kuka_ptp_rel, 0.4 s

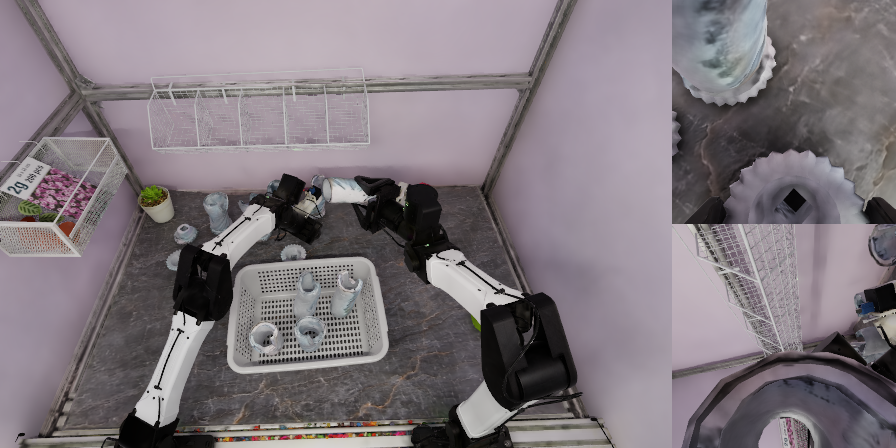R joints 15 92 60 26 -25 100, 461 -112 295, 77 63 -8, -20 11 -97, 56. L joints -25 150 135 -44 5 10, 560 23 45, 42 -31 -85, -60 -80 -1, 72. Camera -116 -50 876, 64 -1 -77, -3 -100 -1

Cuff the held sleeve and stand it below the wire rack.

R: GRIP(15.3)
L: PTP_REL {A1 0.16, A2 -0.08, A3 -0.09, A4 0.26, A5 0.42, A6 0.27}
L: GRIP(27.7)
